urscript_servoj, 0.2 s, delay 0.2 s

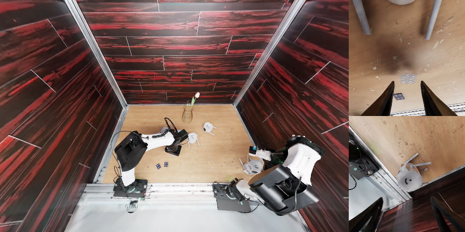R joints -54 77 67 -80 0 -113, 128 -469 160, 0 0 -100, 86 -51 0, 94. L joints -50 108 70 -53 0 -35, 213 53 30, -1 1 -100, -27 -96 -1, 52. Camera -58 26 795, 63 4 -78, 5 -100 -1
servoj([-0.9352, 1.3462, 1.1691, -1.3996, -0.0022, -1.9721]) # right
rq_move(1) # right
servoj([-0.8694, 1.8936, 1.2297, -0.9192, 0.0038, -0.6039]) # left
rq_move(113) # left

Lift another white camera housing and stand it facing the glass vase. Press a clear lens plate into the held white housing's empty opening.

servoj([-0.9262, 1.3868, 1.1072, -1.2958, -0.0026, -2.0395]) # right
rq_move(0) # right
servoj([-0.8766, 1.8800, 1.1943, -0.8899, 0.0035, -0.6035]) # left
rq_move(114) # left
